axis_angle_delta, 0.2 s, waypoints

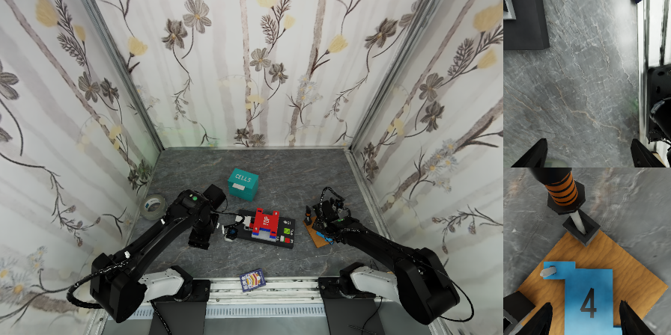R 230 -281 47, 42 -23 -88, -52 -85 -2, 63. L 153 211 158, -1 2 -100, -98 22 2, 80. Camera -130 52 908, 63 -1 -78, -2 -100 0

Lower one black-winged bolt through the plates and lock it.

right position: 0.1 0.2 4.5; rotation: -0.03 0.51 0.86 9.6; gripper: 5.7
left rotation: 0.06 -0.58 0.81 0.1
